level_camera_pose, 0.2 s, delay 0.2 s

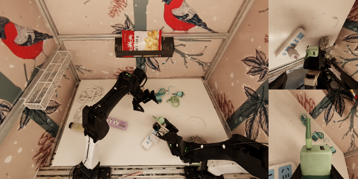R 170 751 372, -18 25 95, 66 -69 31, 41. L 83 648 420, 60 78 -18, 80 -56 20, 92. Camera 882, -1 77 64, 100 1 0
R543688343482525595566431531041 L521662355560578482580444520092

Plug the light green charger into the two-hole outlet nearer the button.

R540675345488507599578439514000 L526659351560578480580442515093
